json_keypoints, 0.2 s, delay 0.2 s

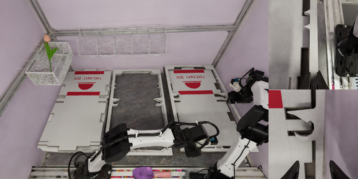R 423 -494 121, 19 -2 -98, 8 -100 4, 54. L 124 -229 114, 0 -60 -80, -99 -8 7, 12. Camera -93 46 876, 60 8 -79, 9 -100 -3
{"right": {"points": [400.3, -491.6, 238.7, 420.4, -456.9, 119.6, 426.4, -530.9, 122.2]}, "left": {"points": [124.5, -157.1, 209.8, 107.9, -230.4, 114.8, 140.1, -227.8, 112.7]}}

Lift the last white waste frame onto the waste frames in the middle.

{"right": {"points": [403.4, -497.7, 221.7, 421.7, -459.1, 103.5, 428.3, -533.6, 103.9]}, "left": {"points": [124.5, -156.8, 209.6, 113.9, -229.6, 114.2, 133.8, -228.0, 112.9]}}
